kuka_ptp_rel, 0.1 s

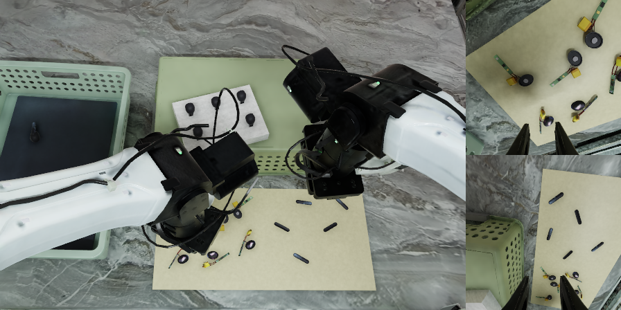R joints 32 90 69 -64 4 117, 253 -160 117, 10 0 -100, -99 -9 -9, 33. L joints -55 103 69 -53 -1 -26, 188 38 53, 3 -2 -100, -49 -87 0, 26. Camera 4 9 712, 43 -6 -90, -3 -100 6

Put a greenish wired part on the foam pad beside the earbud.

R: GRIP(32.8)
L: PTP_REL {A1 0.04, A2 0.18, A3 -0.40, A4 0.57, A5 0.09, A6 -0.06}
L: GRIP(26.5)
